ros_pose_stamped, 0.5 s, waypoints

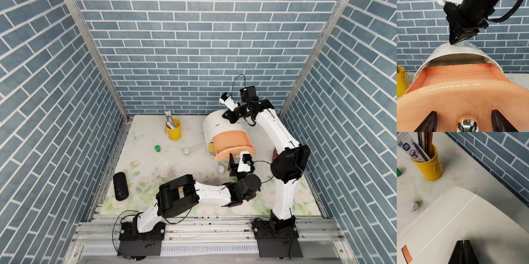R 498 -96 264, 47 55 -69, 76 -65 1, 0. L 272 -137 224, 100 5 0, 5 -100 -2, 55. Camera -128 59 881, 64 -2 -77, -1 -100 1
right_pose: {position: {x: 0.4983, y: -0.0961, z: 0.2637}, orientation: {x: -0.834, y: -0.389, z: -0.357, w: 0.162}}
right_gripper: {position: 0.0000}
left_pose: {position: {x: 0.2724, y: -0.1365, z: 0.2242}, orientation: {x: -0.706, y: -0.013, z: -0.707, w: 0.025}}
left_gripper: {position: 0.0554}

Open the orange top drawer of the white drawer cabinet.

right_pose: {position: {x: 0.4905, y: -0.1026, z: 0.2356}, orientation: {x: -0.857, y: -0.382, z: -0.308, w: 0.156}}
left_pose: {position: {x: 0.2381, y: -0.1428, z: 0.2134}, orientation: {x: -0.710, y: -0.011, z: -0.704, w: 0.021}}
left_gripper: {position: 0.0557}
